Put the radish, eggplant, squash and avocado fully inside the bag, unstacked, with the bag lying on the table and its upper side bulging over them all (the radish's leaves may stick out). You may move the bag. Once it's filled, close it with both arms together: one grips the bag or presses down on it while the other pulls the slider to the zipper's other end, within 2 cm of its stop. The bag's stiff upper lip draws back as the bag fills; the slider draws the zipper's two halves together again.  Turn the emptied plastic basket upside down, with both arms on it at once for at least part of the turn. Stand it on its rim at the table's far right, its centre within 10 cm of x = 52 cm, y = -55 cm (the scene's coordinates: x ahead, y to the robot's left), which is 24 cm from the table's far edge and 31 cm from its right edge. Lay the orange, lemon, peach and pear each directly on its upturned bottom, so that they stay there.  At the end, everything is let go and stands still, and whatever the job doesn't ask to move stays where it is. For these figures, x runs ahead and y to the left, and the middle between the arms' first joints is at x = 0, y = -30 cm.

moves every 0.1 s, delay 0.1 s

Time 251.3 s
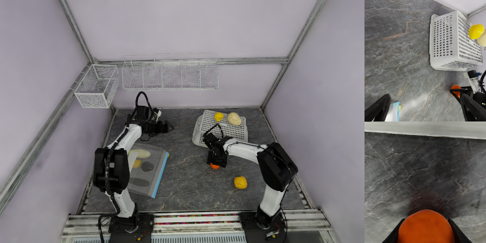C550 R545720353503599511598500479055 L477683388562568540578440481095

hold
R500484499
R500469499
R500454499
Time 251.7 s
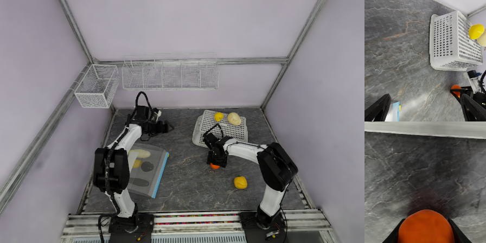C550 R545719353503599510598499479056 L477683388562568540578440481095

R499441501
R499450501
R501466498
R503483496
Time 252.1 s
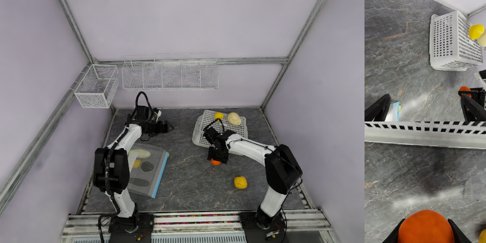C550 R544708354503599511598500479056 L477683388562568540578440481095

R502488498
R500488500
R499488502
R498488503
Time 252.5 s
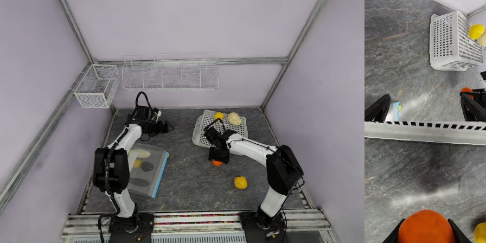C550 R545707352504600509598498479056 L477683388562568540578440481095

R498489503
R498492502
R499496501
hold
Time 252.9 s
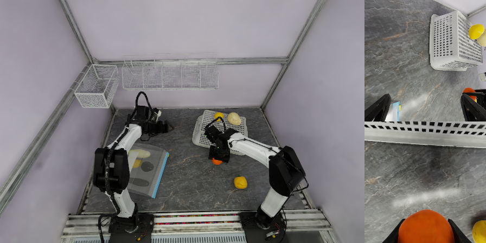C550 R545704353503599511598500479056 L477683388562568540578440481095

hold
hold
R509488513500502500500
R518474526501504500500
R526464537501505500500
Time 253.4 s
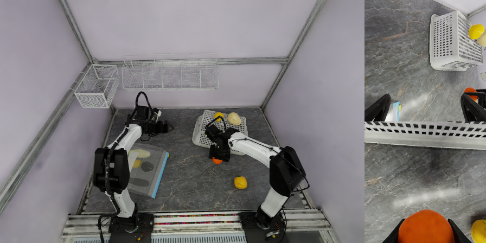C550 R546701355502599512597501478056 L477683388562568540578440481095

R531466537500505499500
R532475533497504497500
R533482531495503496500
R531489530494502497500
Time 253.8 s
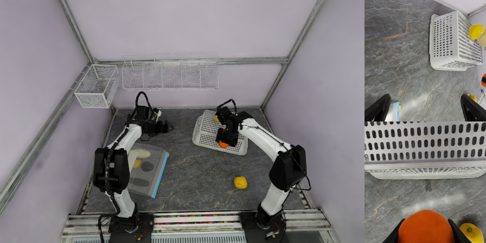C550 R554686371500598519595506469056 L477683388562568540578440481095

R529494528494501497500
R524499524494501498500
R522504524494501498500
R522507527494501498500
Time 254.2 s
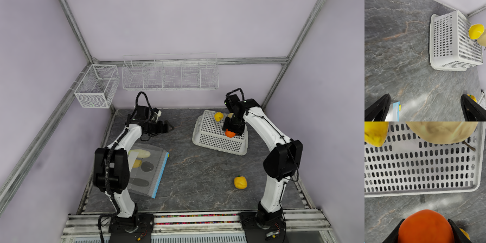C550 R563679382502598519594504465056 L477683388562568540578440481095

R522509527495501499500
R518520521494500499500
R512528513492499499500
R506531508492498499500
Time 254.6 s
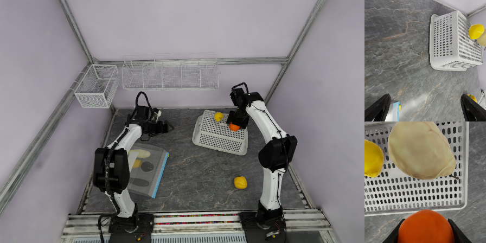C550 R570679392504598518593503463056 L477683388562568540578440481095

R503529508493499500500
R503525508494499501500
R503521508496500501500
R501520506497500501500
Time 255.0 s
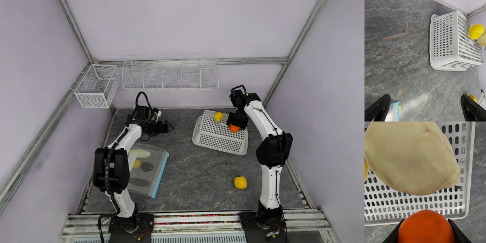C550 R572684394505599513593500463056 L477683388562568540578440481095

R500521504497500501500
R498523503497499501500
R499526503496499500500
R499525502496500500500
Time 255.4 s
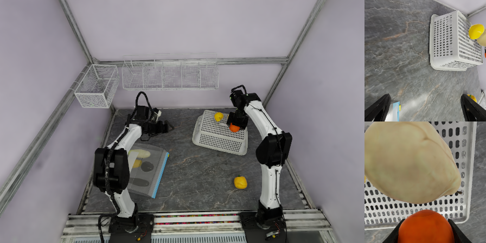C550 R572686394505599513593500463056 L477683388562568540578440481095

R499522502497500501500
R499521501496500501500
R499520501496500500500
R499517501497500501500
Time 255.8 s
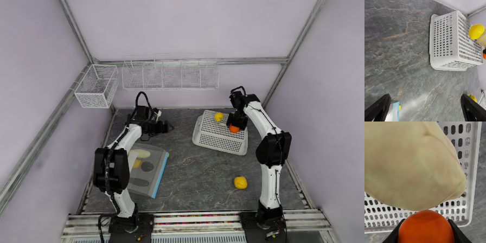C550 R572687395505599513593500463056 L477683388562568540578440481095

R499517501497500500500
R500516501497500500500
R500513501
R500507500
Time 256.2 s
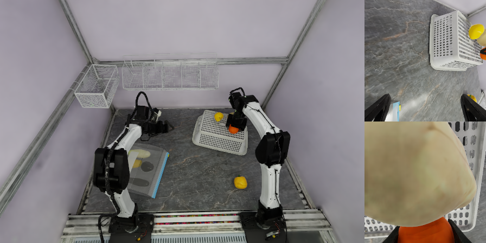C550 R572691395505599511593499463056 L477683388562568540578440481095

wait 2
R500498499
R501498499
R500498499
R500498499
R500498499
R500498499
R501498499
R501498499
R500498499500500500515
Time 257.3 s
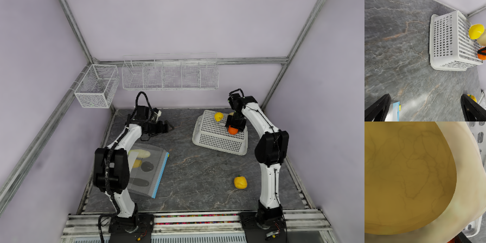C550 R572692395505599510593499463056 L477683388562568540578440481095

R500498499500500500515
R500498499500500500509
R500498499
R500498499
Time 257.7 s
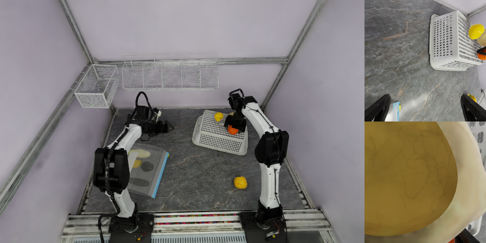C550 R572692395505599510593499463070 L477683388562568540578440481095

R501498499
R500476498504500501500
R499455496508500502500
R499451483511499501500
R498452474514499501500
R498472463511498500500
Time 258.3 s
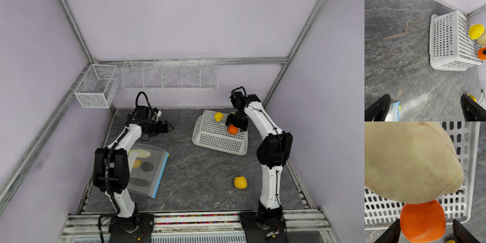C550 R573685391504599513593501463070 L477683388562568540578440481095

R496492466509498499500
R493504483507498499500
R493510485507499498506
R495509484508499498506
